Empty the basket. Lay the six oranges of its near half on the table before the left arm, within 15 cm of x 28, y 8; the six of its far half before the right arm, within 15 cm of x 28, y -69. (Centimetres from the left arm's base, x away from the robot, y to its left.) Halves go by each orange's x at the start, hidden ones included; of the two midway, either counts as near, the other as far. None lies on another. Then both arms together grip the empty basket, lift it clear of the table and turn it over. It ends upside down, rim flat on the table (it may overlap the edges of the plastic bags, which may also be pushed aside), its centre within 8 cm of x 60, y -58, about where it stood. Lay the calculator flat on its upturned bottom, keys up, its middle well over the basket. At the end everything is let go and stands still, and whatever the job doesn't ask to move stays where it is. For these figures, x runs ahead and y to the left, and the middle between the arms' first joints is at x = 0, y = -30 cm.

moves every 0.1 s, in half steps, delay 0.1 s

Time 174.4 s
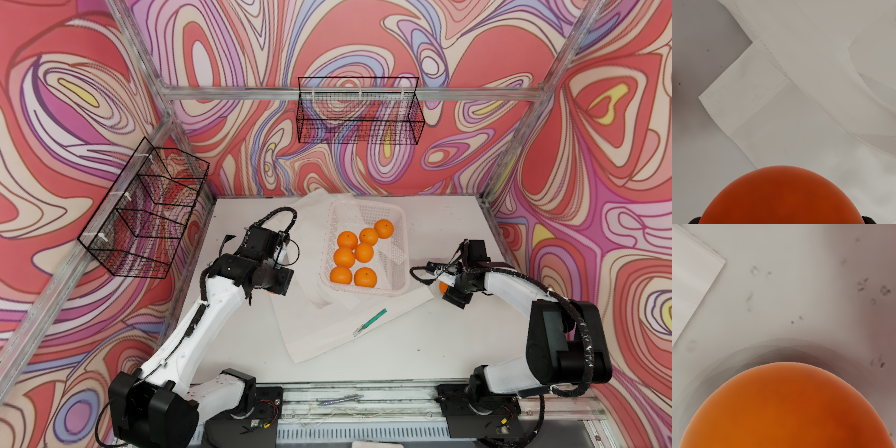C551 R594716357505595532550470581081 L456679348506589545595508471063

L351528483505408498500
L354530491509408499500
L360550502515414500500
L366566513519422501500
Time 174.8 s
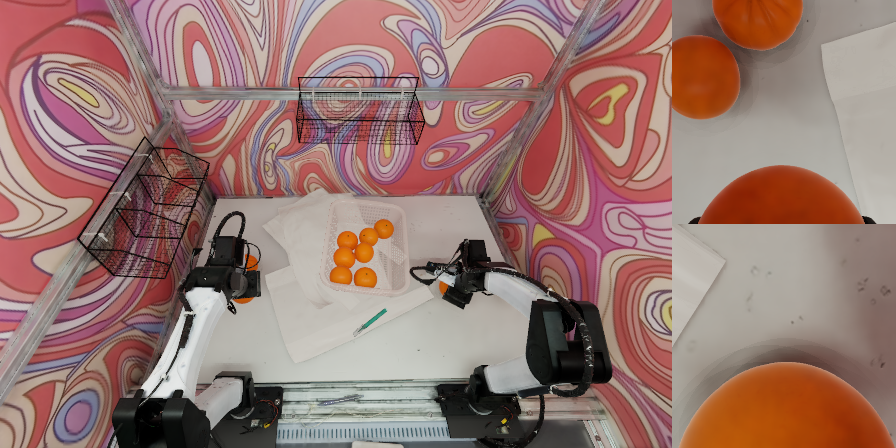C551 R594716357505595532550470581081 L432686344486590541598507518063

L400590516518448503500
L432598523518470503500
L465594522516488504500
L481582520514496504500
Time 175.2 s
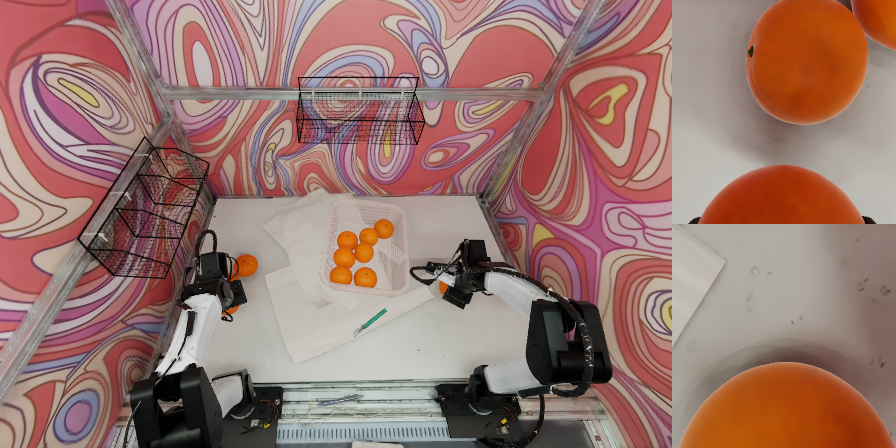C551 R594716357505595532550470581081 L418703342476590535590507543063

R499498491497502501500 L489558517512498503500
R498496484493502501500 L491544511508498501500
R495474465488506502500 L493522506506498500500
R493452449484508502500 L497512497502498501500
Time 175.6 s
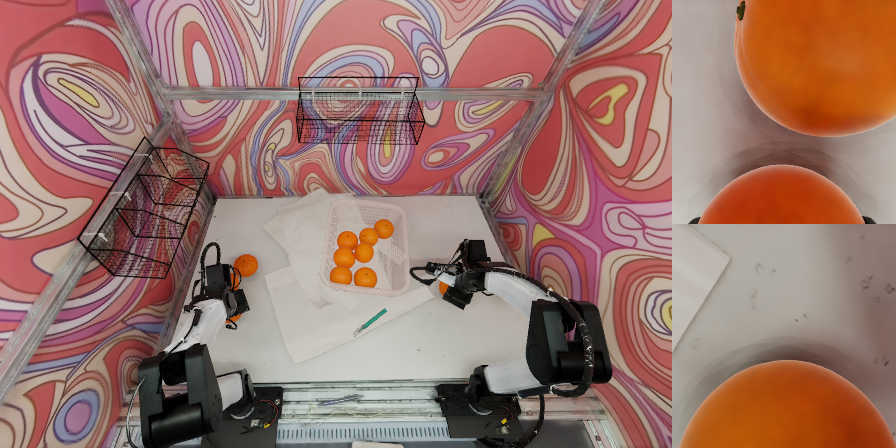C551 R594715356505595531550471582081 L417713342475590535589507544063

R485410448487520505500 L500512489
R480380450488530508500 L500512489
R453374487495554517500 L500512489
R434384518499572523500 L500512489
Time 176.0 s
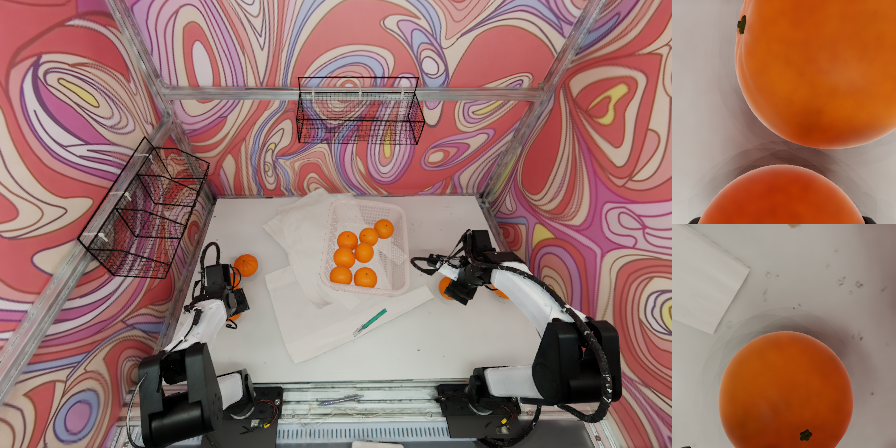C551 R590700354503595530556473578081 L417714343475590536589507544063

R415420547499588532500 L500512489
R413452568499596539500 L500512489
R417480567496604542500 L500512489
R420486566494606541500 L500510489
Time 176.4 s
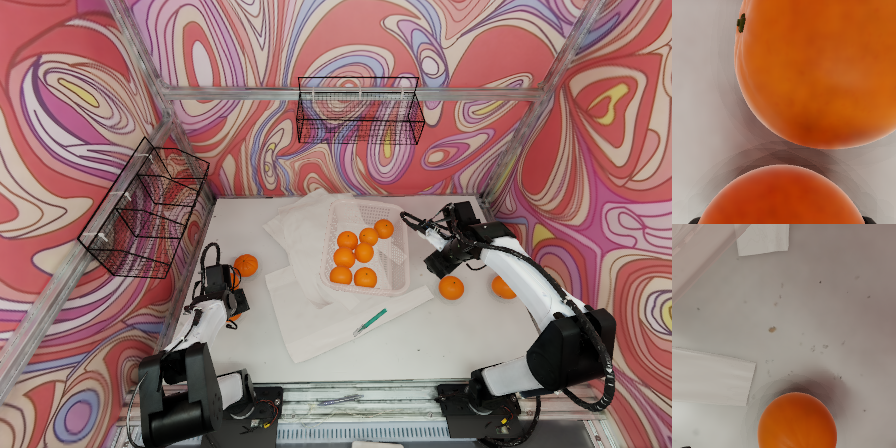C551 R573684365497594535582482555081 L417714342475590537589507544063

R423484565494606541500 L500508489
R425482566494606539500 L500508489
R430486564493606538500 L500508489
R432490565491606537500 L502508490
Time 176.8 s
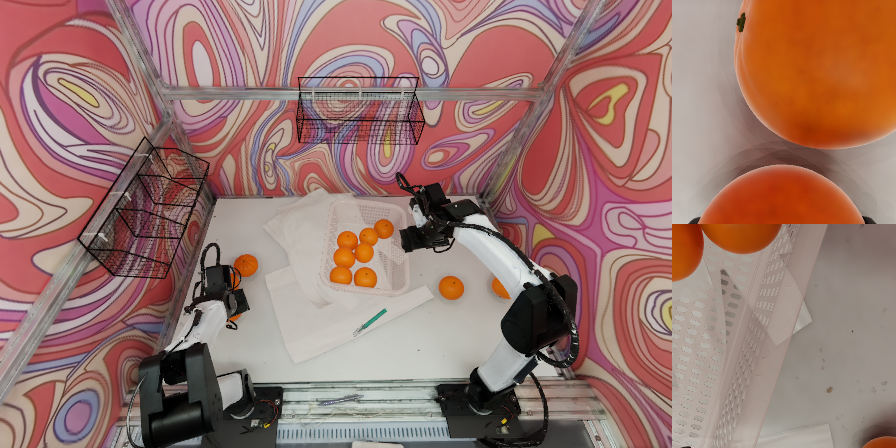C551 R557680377493593535599503513081 L417714342475589537589507544063

R431496566491602537500 L502508490
R432504569492598536500 L500508489
R430518573496580531500 L500508489
R431530577501566524500 L500508489
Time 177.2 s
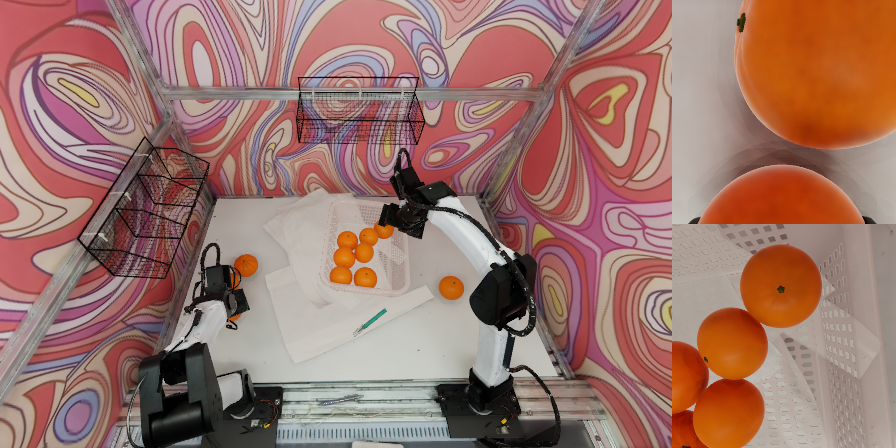C551 R543677390489592537593523471081 L417714342475589537589507545063

R450548557500540511500 L502508490
R469560537496520500500 L502508490
R494546519495510496500 L500508489
R506524518500508496500 L500508489
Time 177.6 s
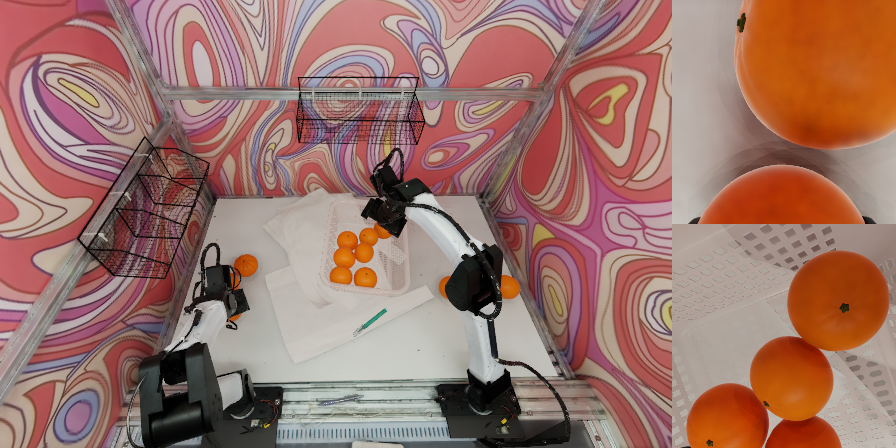C551 R532684397488592537585529456081 L417714343475589537589507545063

R510508513503506497500 L502508490
R510504513503506497500 L502508490
R511504511503506497500 L502508490
R511504511503506497500 L500508489
R511504511504506495500 L502508490
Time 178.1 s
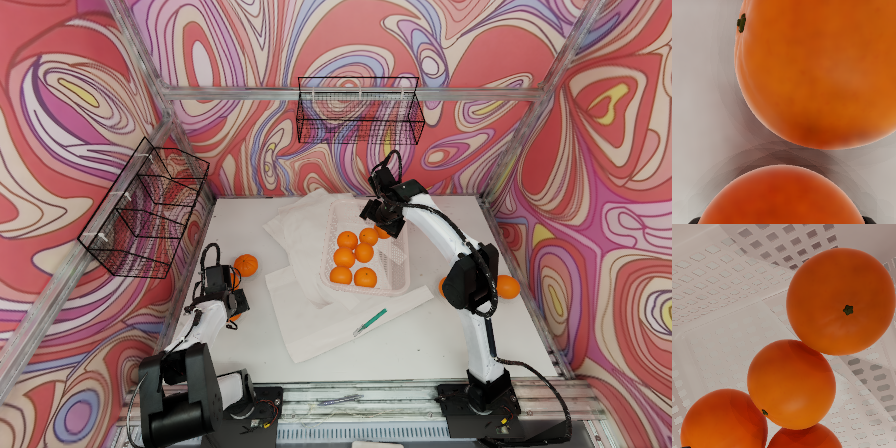C551 R532685398488592537585528455081 L417714343475589537589507545063

R509506510503506497500 L502508490
R507506505 L502508490
R506508502 L500508489
R503508499 L500508489
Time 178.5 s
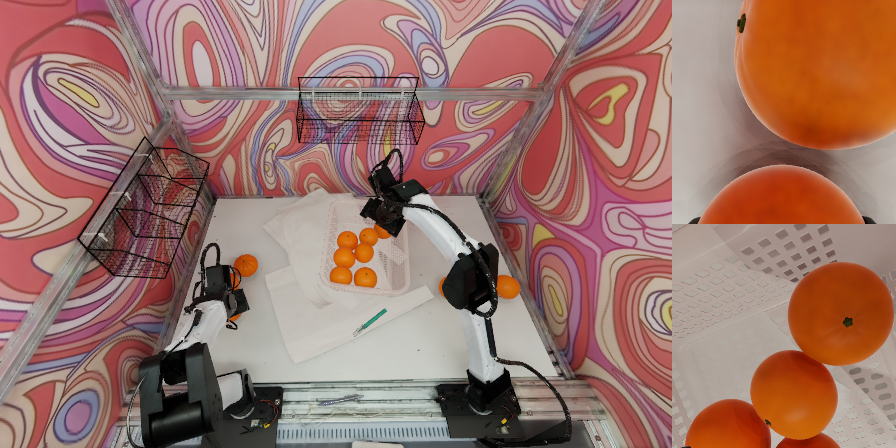C551 R533685399490591539584529454081 L417714343475589537589507545063

R502506496 L502508490
R500504496 L502508490
R500504496 L502508490
R501504498 L500508489
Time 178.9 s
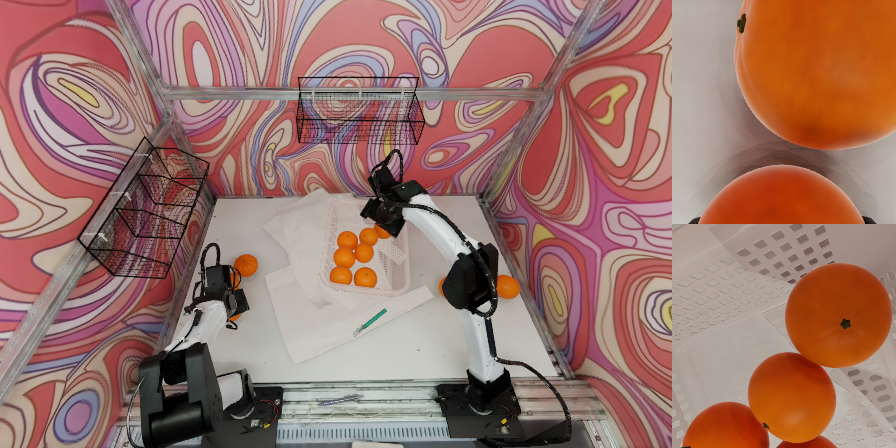C551 R533686399491592539584529453081 L417714343475589537589507545063

L500508489
L502508490
L502508490
R487524514503504503500 L502508490496498498515
R475546529507508505500 L502508490496498498515
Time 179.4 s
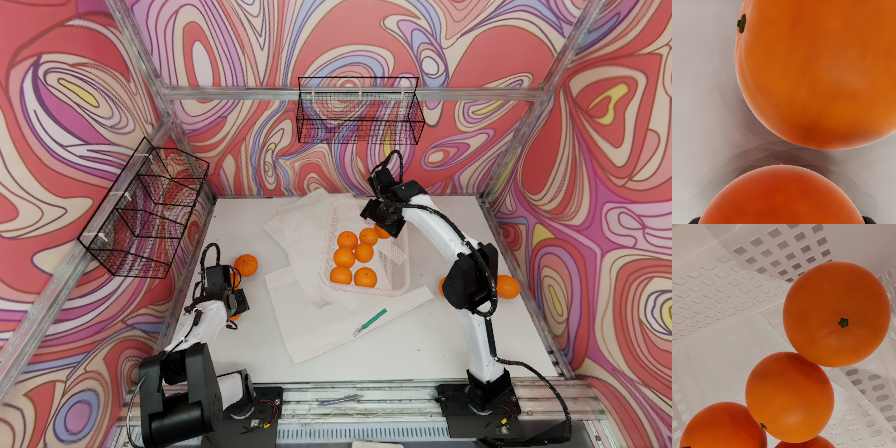C551 R533686399491592539584528453081 L417714343475589537589507545065

R470572531507508505500 L502508490496498498510
R469588528505506504500
R468584519 L498494504
R469570517504498502500 L498494506
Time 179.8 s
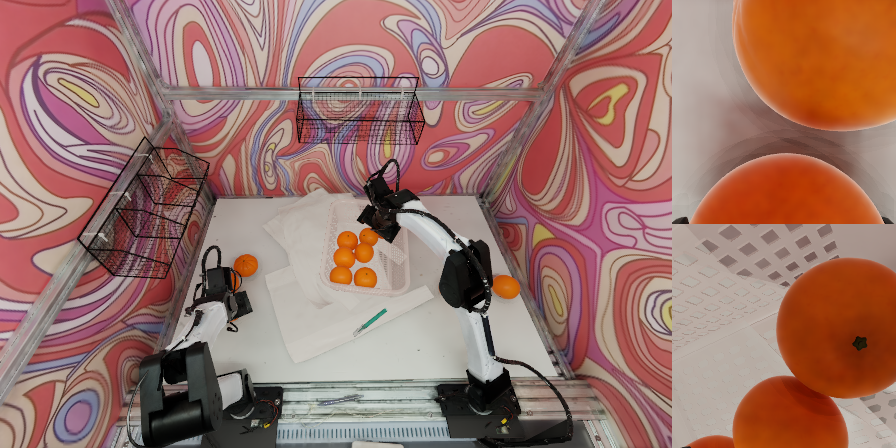C551 R531695402491592539582529450081 L417716341475591534589508544077

R476550510502498501500 L498494506
R484538502498496499500 L498494506
R489524495 L498494506
R491514496 L498494506
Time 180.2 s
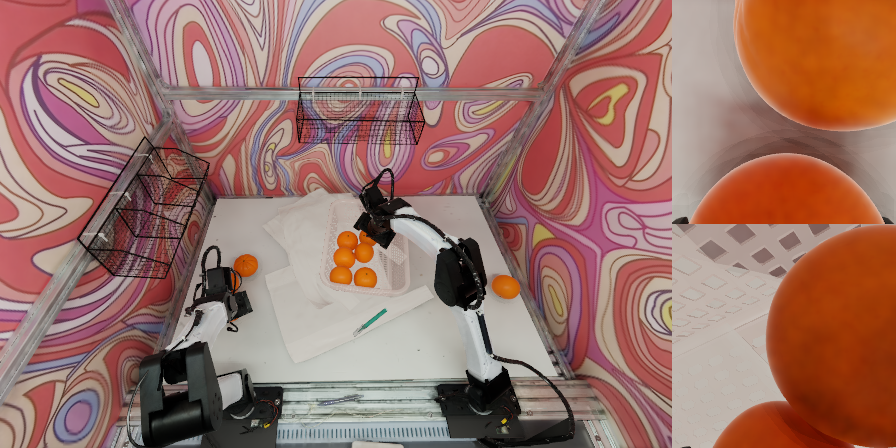C551 R529705403491592538582528450081 L417716340475591534589507545077

R491510496 L498494506
R491508496 L498494506
R491508496 L498494506
R491508496 L498494504
R493508497 L498496504
R494508498 L499496502
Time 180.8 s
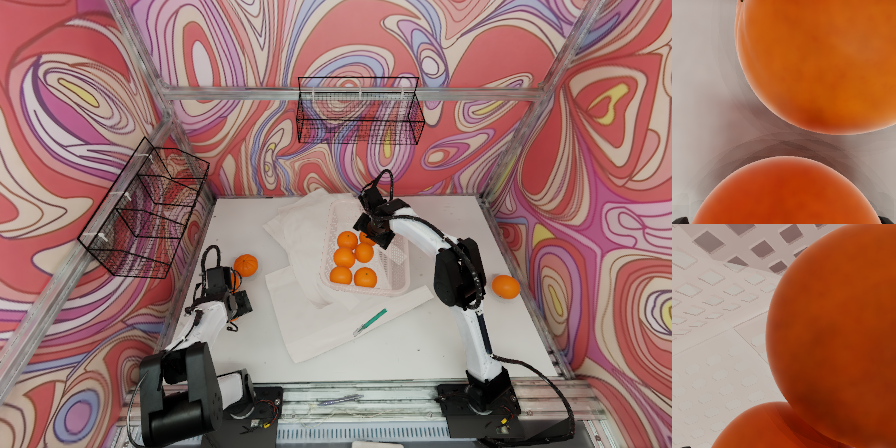C551 R528706403491592538582528450081 L417716341475590535589507545077

R498504499
R500502500
hold
hold
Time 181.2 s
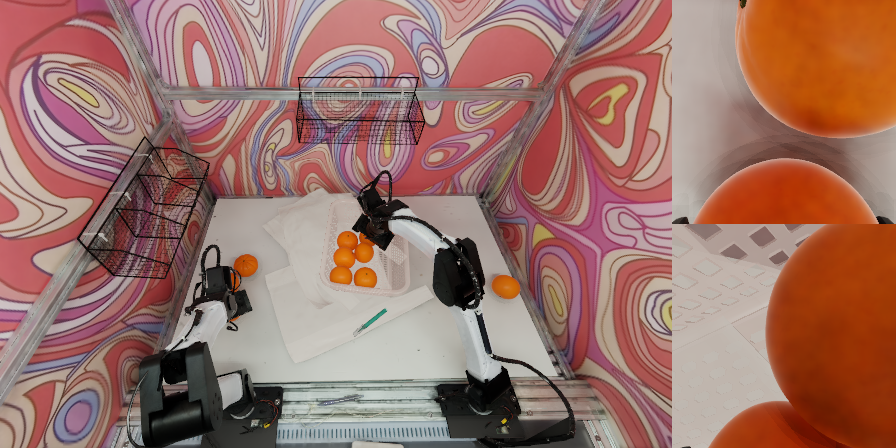C551 R528707402492592538582528450081 L417715341475590535589507545077

R500498500500500500494 L500500500500500500508
R500500500500500500494 L500500500500500500508
R500498500500500500489
R500498500500500500489
R500498500500500500489
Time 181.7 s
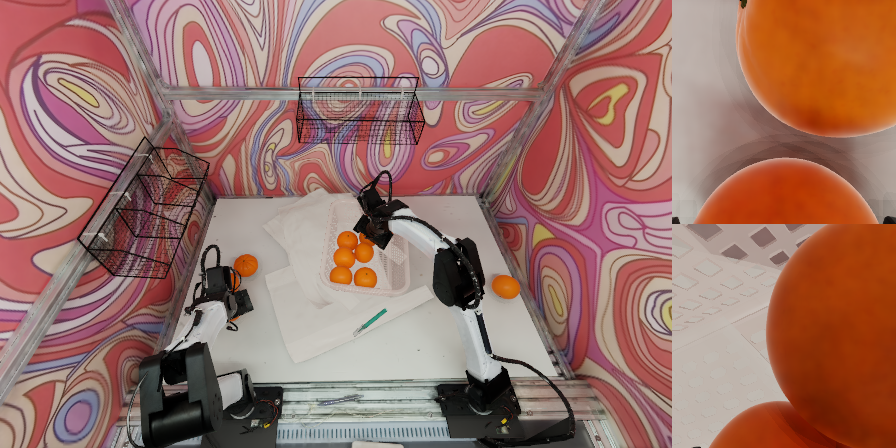C551 R528707402491592538582528450069 L417715341475590535589507545084

R501498498500500500489
R501500498500500500489
R501500498500500500489
R501500498500500500489
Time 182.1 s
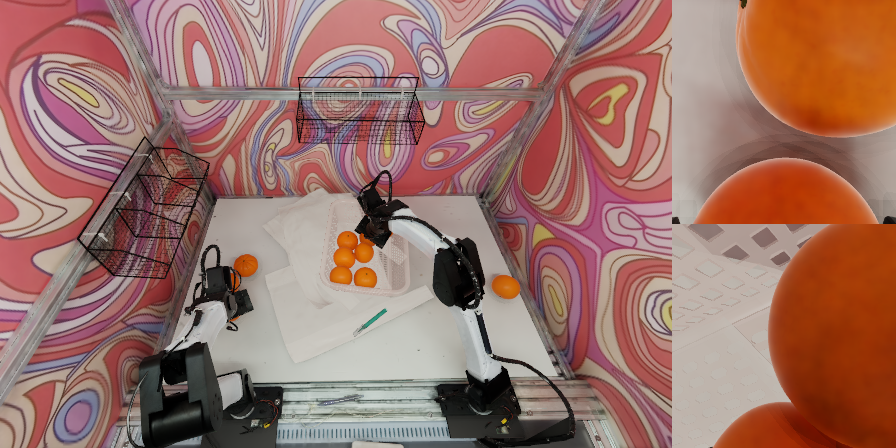C551 R528707403491592538582528450058 L417715341475590535589507545084

R501498498500500500489
R501498498500500500494
R501498498500500500494
R508476490500498500494 L500500494496500498500
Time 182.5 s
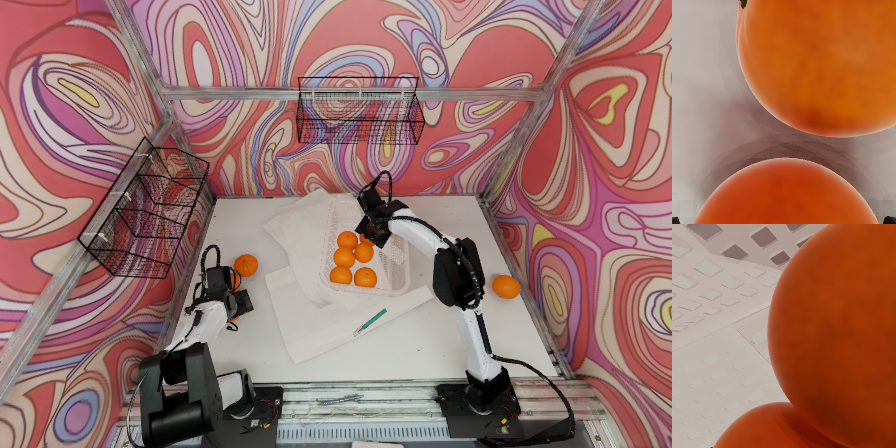C551 R528708403491592538582528450058 L417715341475590535589507545084

R519454482498498499504 L504498486493500497500
R529416473500496500500 L509478473488500497500
R537380468504496502500 L515460465484500496500
R547344466509498504500 L522420468483508499500
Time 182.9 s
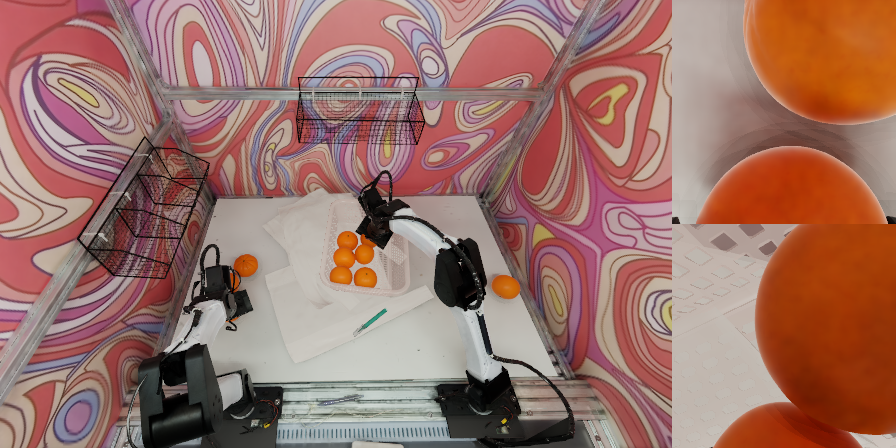C551 R529705400492593536583526451058 L417713340475591532589508545084

R558324466515500506500 L530394469480516500500
R579330466521508511500 L558384492482538506500
R596340469527514513500 L583390509483556510500
R619394448521520511500 L612422523483574515500
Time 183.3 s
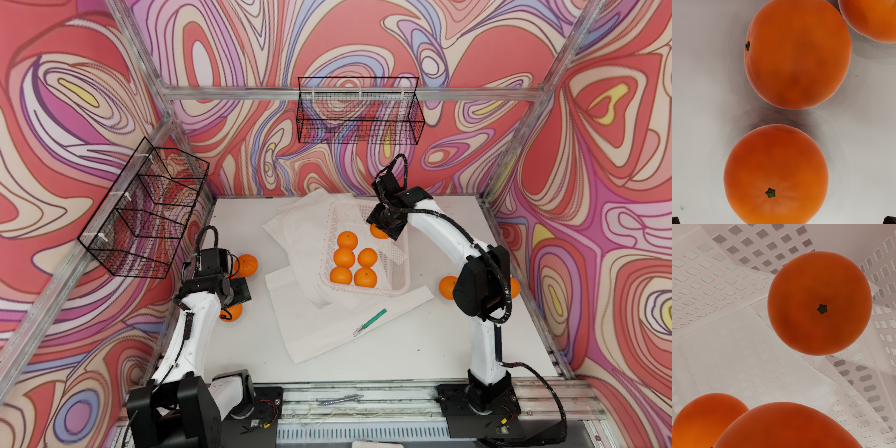C551 R537683395490590542582532452058 L423693342478591535593509536084

R632440438518526510500 L624446535486582518500
R641488423509528504500 L636470538485584520500
R641506423506532502500 L641474542487584521500
R642510421504534502500 L644472545489580521500
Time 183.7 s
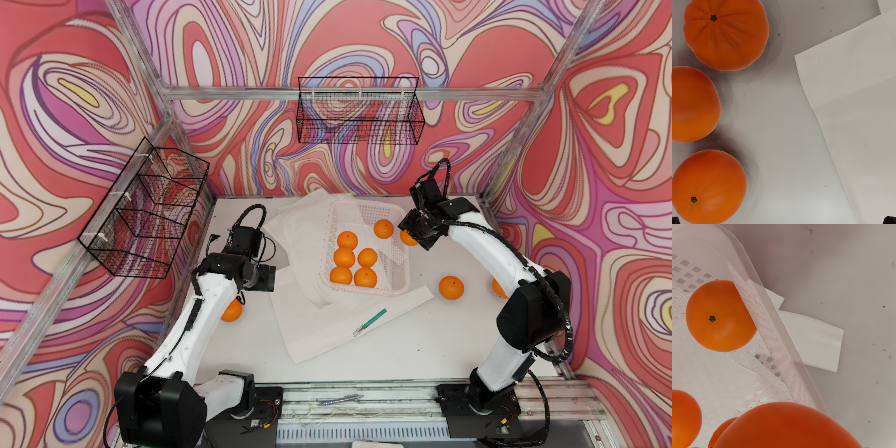C551 R559679381494590544575533443058 L445682349488591540599516494084

R643510419504538502500 L644470545491576522500
R644510415502542501500 L644472545491572522500
R641514412502546501500 L643476541490568524500
R643512423506552500500 L640480539489564526500
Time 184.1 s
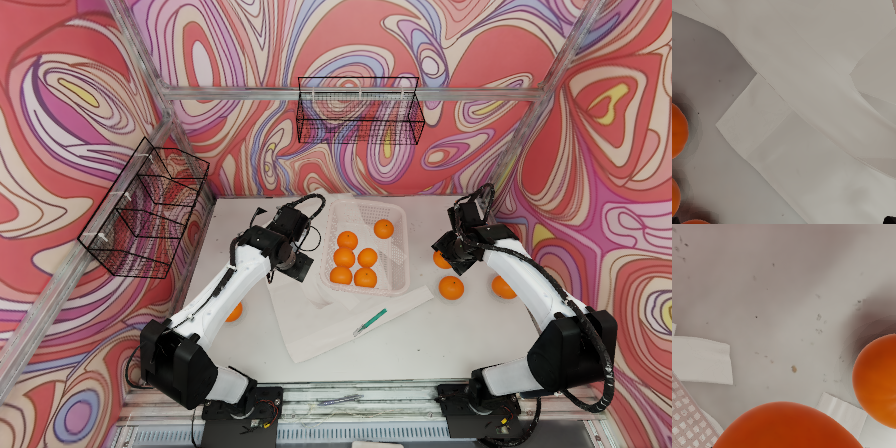C551 R580684366502591540565529430058 L467676357497591541589522459084

R643514432511558500500 L639484535489560526500
R638532456515560500500 L632502532484552528500
R633552473516560498500 L625520529481544529500
R596576499517546496500 L602552521478530527500
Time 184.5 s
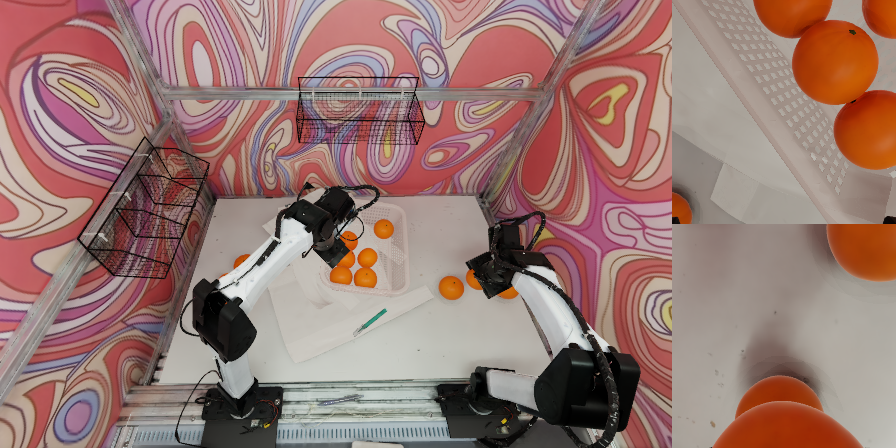C551 R605692351515592536538528412058 L495669367502592540568528432084

R565584521518532494500 L579576514474518526500
R531580535515516495500 L550582506475508522500
R514572539512510497500 L534576506481504518500
R508548527508506497500 L520554500488504512500
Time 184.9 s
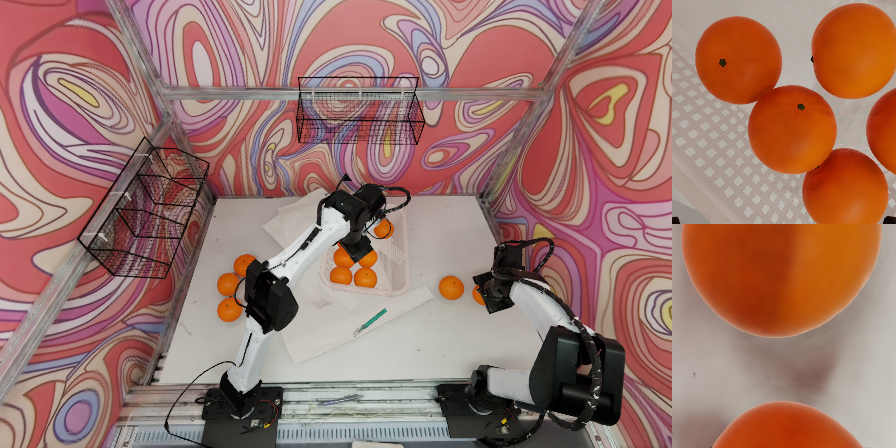C551 R613710348519593531525526407058 L509678373497595532558527424084

R505534513503504497500 L516534498495504507500
R504512510 L512520497
R504500510505502498500 L510518496
R505498509 L510518496
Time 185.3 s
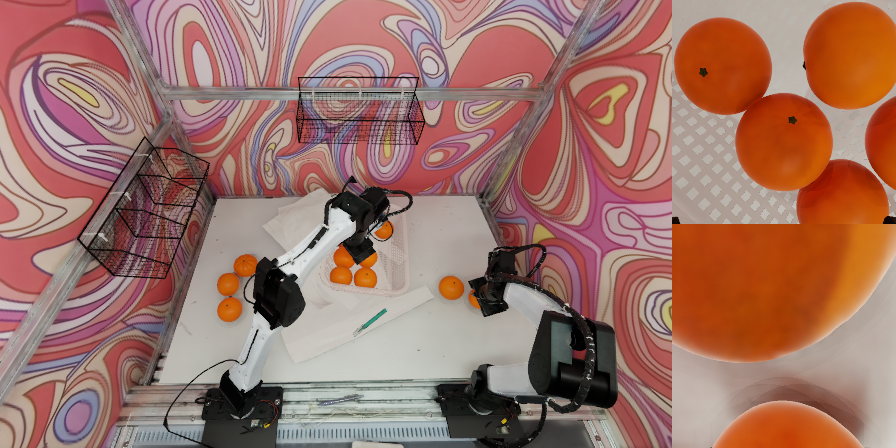C551 R613717349519593531524526406058 L510681374495595530558527423084

R505498509 L510518496
R504498506 L510518496
R504498506 L510518496
R504498506 L510518498
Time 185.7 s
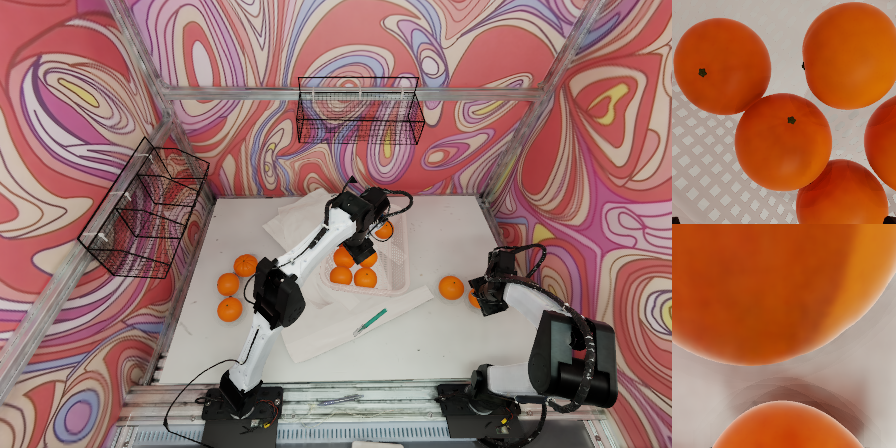C551 R613717349520593532525526407058 L511681374495595530557527423084

R503498503 L505518498
R503498503 L500514500
L497508501
L498504499
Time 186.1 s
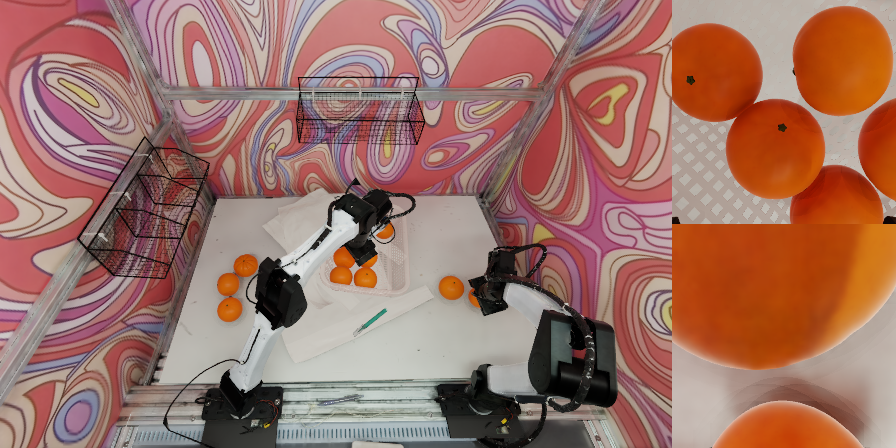C551 R614717350520593532524527407058 L512683373495595530556527422084

L498504499
L498504499
hold
hold
hold
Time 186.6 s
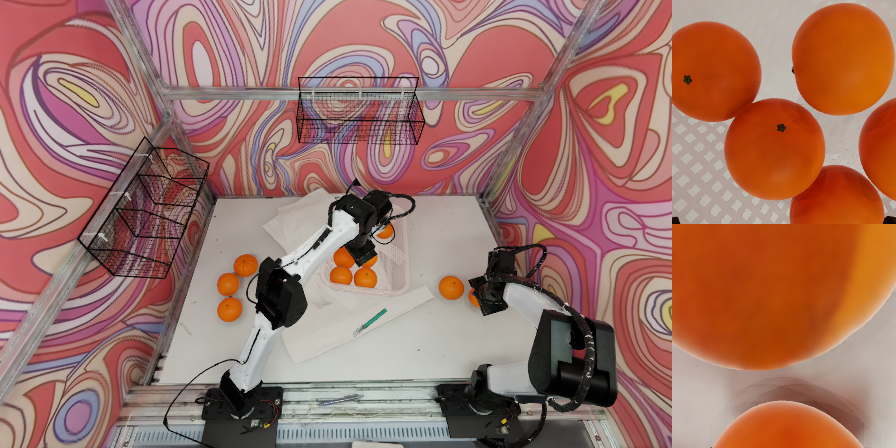C551 R614717350520593532524527407058 L512683373494595529556527422084

hold
R502498501501500498515 L503518523505506498500
R502498501501500498515 L507536544511512494500
R502498501500500500510 L502554546510512496500
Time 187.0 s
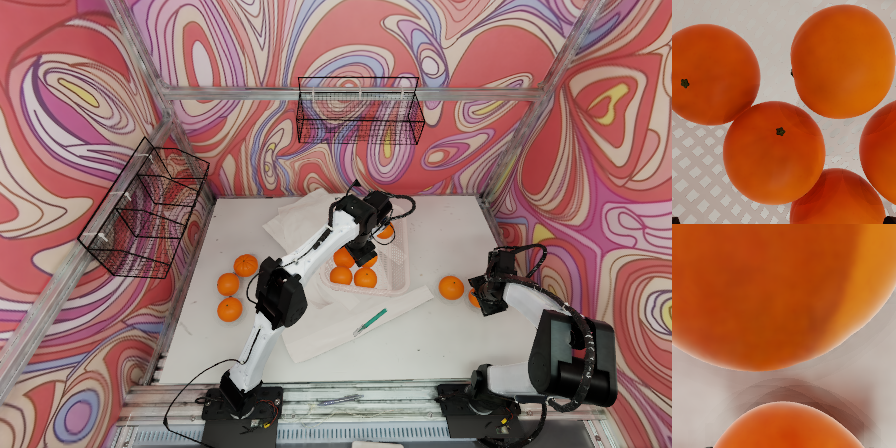C551 R614717350520593532524527407067 L512686374494595529555527421084

L496554546510510496500
L493540543509504493500
L493532536509502493500
L497524529508500492500
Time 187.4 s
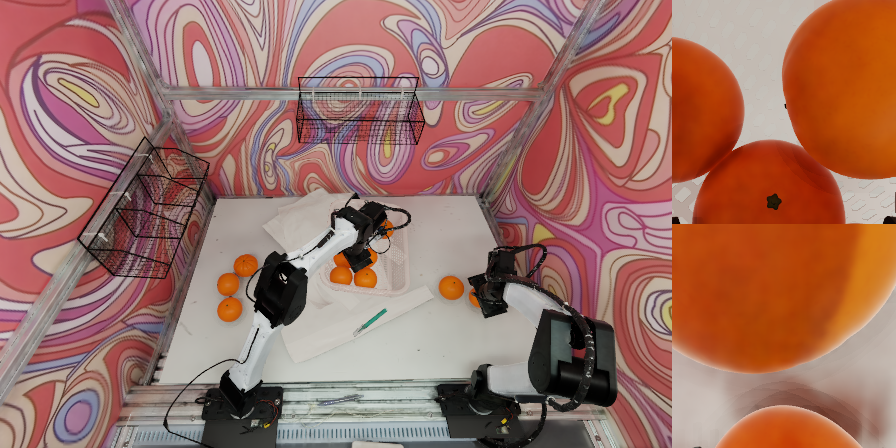C551 R614717350520593532524527407071 L510699377493596529550528418084

L495524522505498493500
L493514512502496496500
L490512504499496497500
L490504502
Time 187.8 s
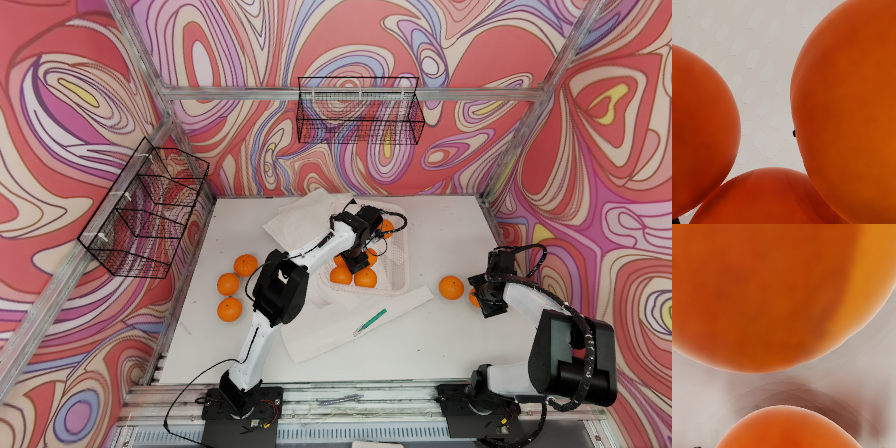C551 R614717350520593532524527407071 L509704379494595530550529418084

L492502503
L494496504
L494494504
L494494504
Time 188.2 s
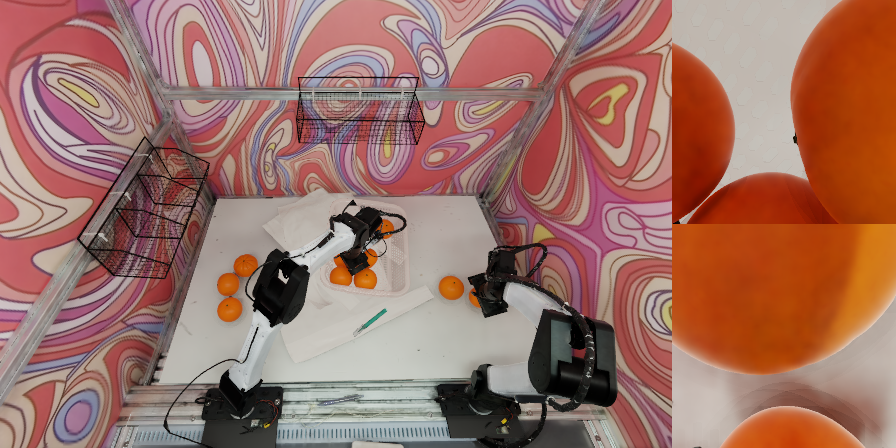C551 R614716350520592532524527407071 L509705379493595529550529418084

L494494504
L494494504
L496494500
L498494499
L501494498
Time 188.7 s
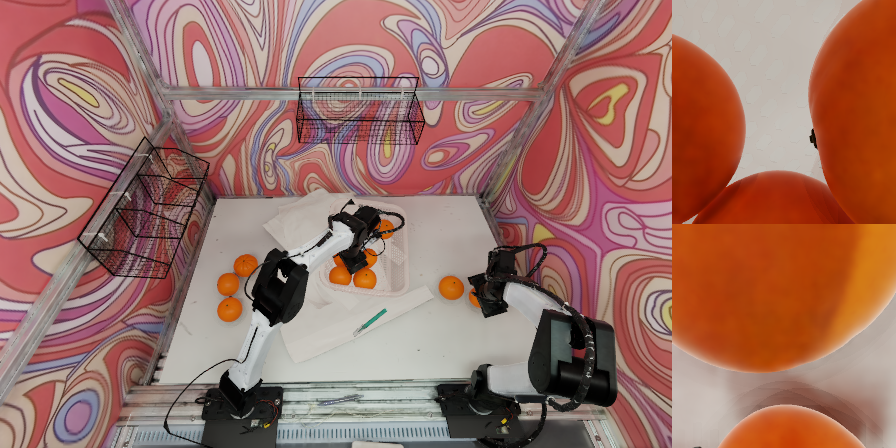C551 R614716350520593532524527407071 L508705380494596529551528419084

L501494498
L501494498
L501494498
L501494498
L501494498
L501494498
L501494498
L500494500
L500494500
L500494500
L500494500
L500494500
L500496500
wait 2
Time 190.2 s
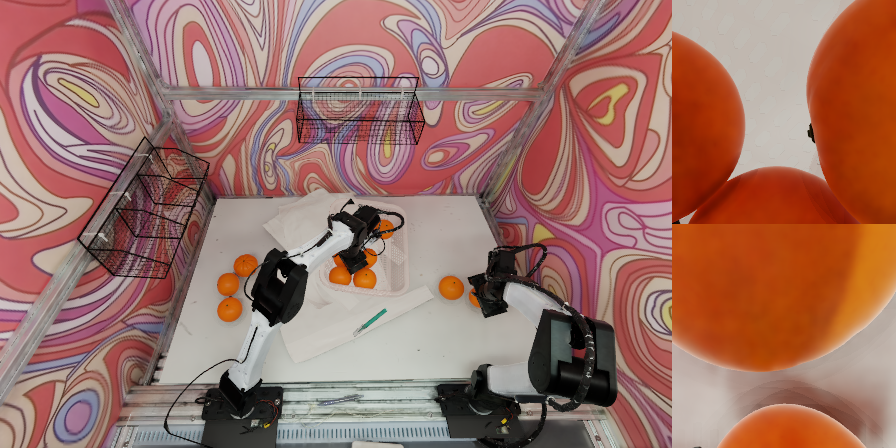C551 R614716350520593532524527407071 L508705379494596529551528419084

hold
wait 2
R500500500501500498515 L502500501502500501494
R500500500501500498515 L500500500502500501494
R500500500501500498508 L500500500502500501489
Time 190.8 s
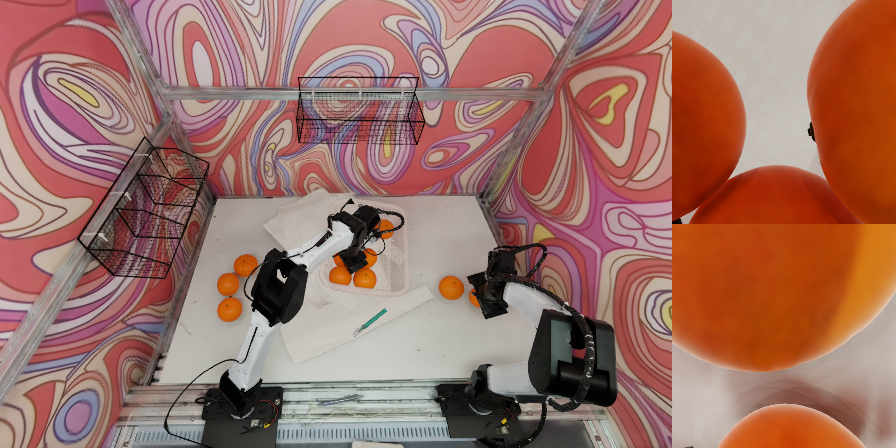C551 R614716350520593532524527407082 L508705379494596529551528419081

L500500500502500501489
L500502500500500500489
L500504500499500502489
L502504501499500502489
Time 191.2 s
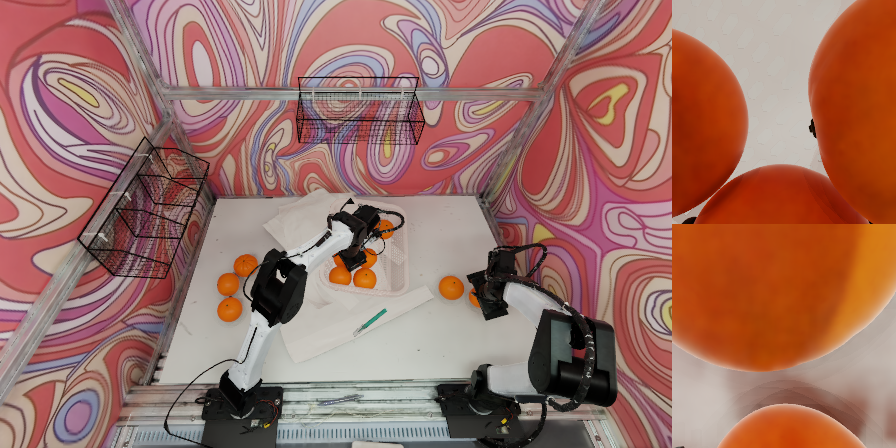C551 R614716350520593532524527407086 L508704379494596529552528419067

L502504501499500502489
L499502502499500502489
L499502502499500502494
L499502502500500500494
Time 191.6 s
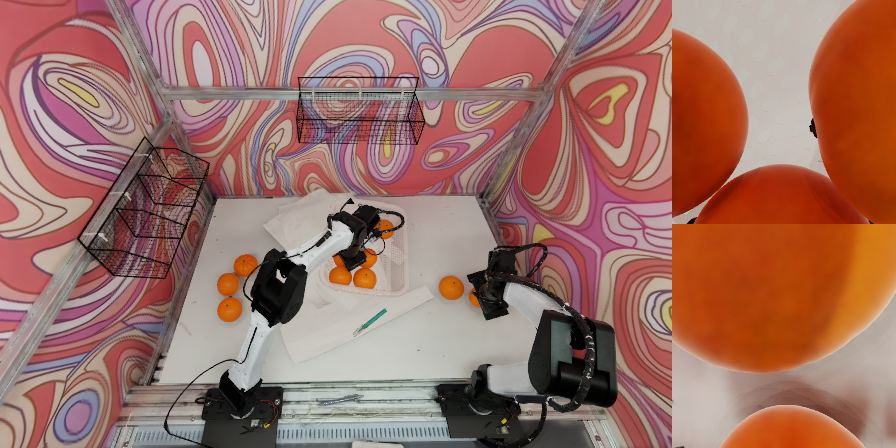C551 R614716350520592532524527407086 L508704379494596529551528419064

R498502490495500502500 L502478494503498499494
R494500482492498503500 L504452486506496496504
R487480464485492505500 L507412479513496490500
R480460448480488507500 L509374473518496484500
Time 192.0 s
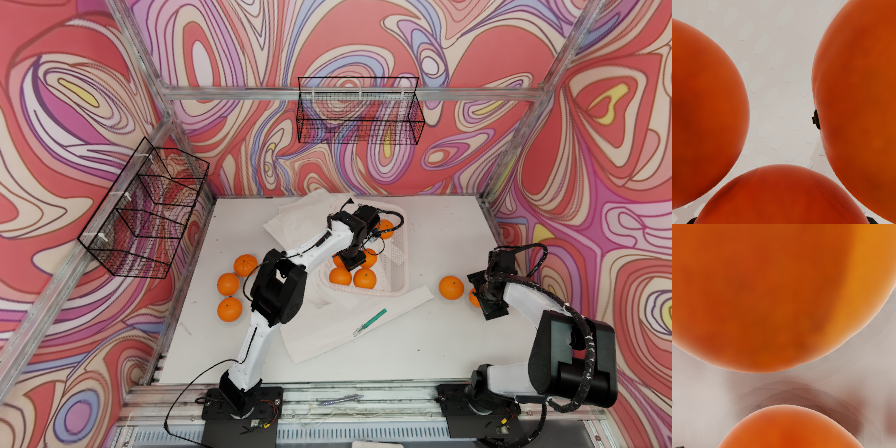C551 R614716349520593532524527407086 L507703379493596529553528420064

R466416453481470505500 L512336466525496478500
R450384464482456506500 L511322463525496476500
R419390496488432502500 L484336465523492477500
R395414517487416499500 L460356466519488480500
